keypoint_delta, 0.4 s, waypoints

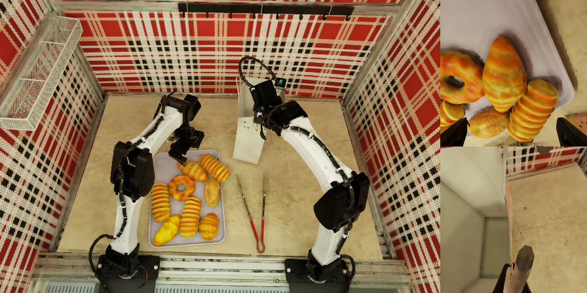R 182 709 573, 21 72 66, 96 0 -30, 2. L -103 868 507, 11 99 -11, 50 4 87, 89. Camera 970, 1 85 53, 100 -1 0

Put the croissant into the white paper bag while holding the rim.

R500499500504501498495501500 L497500498501503499498497490
